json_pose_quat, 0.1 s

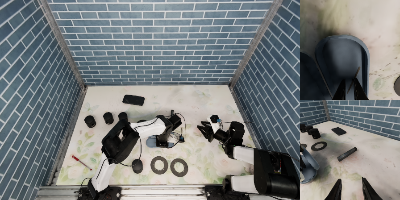R 318 -226 122, 70 66 -27, 68 -73 -1, 35. L 263 -7 24, 10 0 -99, -99 9 -10, 14. Camera -130 62 889, 64 0 -77, -1 -100 0
{"right": {"position": [0.318, -0.226, 0.122], "rotation": [0.225, -0.742, -0.291, -0.560], "gripper": 0.035}, "left": {"position": [0.263, -0.007, 0.024], "rotation": [0.038, -0.674, 0.737, -0.036], "gripper": 0.014}}

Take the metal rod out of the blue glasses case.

{"right": {"rotation": [0.225, -0.742, -0.290, -0.561], "gripper": 0.034}, "left": {"position": [0.259, -0.003, 0.017], "rotation": [0.037, -0.661, 0.748, -0.030], "gripper": 0.015}}
